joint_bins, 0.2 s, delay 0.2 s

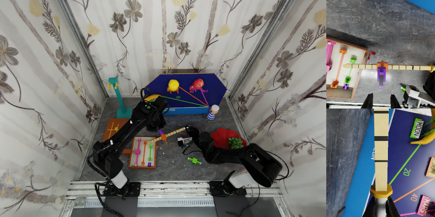R joints 37 86 22 52 12 -100, 335 -92 143, 88 42 -22, 10 29 95, 14. L joints -35 95 97 -76 2 -55, 286 98 230, 22 -17 -96, 29 -93 23, 25. Camera -119 86 912, 63 -2 -78, -1 -100 1

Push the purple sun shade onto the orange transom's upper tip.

128 128 128 128 128 129 0 128 129 129 128 128 128 67
